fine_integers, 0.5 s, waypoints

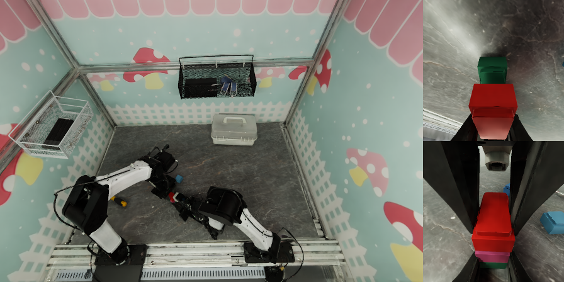R 220 102 18, 52 82 -24, 84 -54 0, 31. L 235 123 60, -13 -20 -97, 82 -57 1, 31. Camera -100 -79 898, 62 0 -79, -1 -100 -1
22032,10225,1844,-18402,-10057,-14360,3063,23488,12258,6024,26671,13868,-3231,3090

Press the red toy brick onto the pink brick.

22039,10235,1854,-18402,-10060,-14363,0,23324,12298,5174,26729,13872,-3199,0
